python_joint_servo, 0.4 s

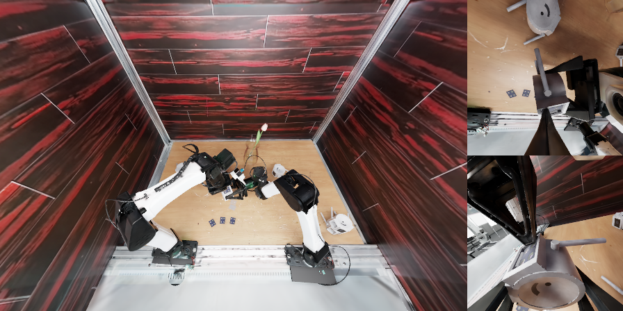R joints 36 128 57 75 -80 26, 242 78 123, -44 90 0, 83 40 -38, 72. L joints -40 89 82 -71 4 -64, 232 93 178, 10 -18 -98, 38 -90 20, 0. Camera -58 26 795, 63 4 -78, 5 -100 -1
right.servo_j([0.623, 2.230, 0.990, 1.308, -1.395, 0.457])
right.gripper.move(0.072)
left.servo_j([-0.706, 1.560, 1.423, -1.239, 0.074, -1.111])
left.gripper.move(0.000)

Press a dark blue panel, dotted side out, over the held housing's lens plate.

right.servo_j([0.624, 2.257, 0.984, 1.345, -1.391, 0.482])
right.gripper.move(0.031)
left.servo_j([-0.704, 1.536, 1.420, -1.214, 0.082, -1.106])
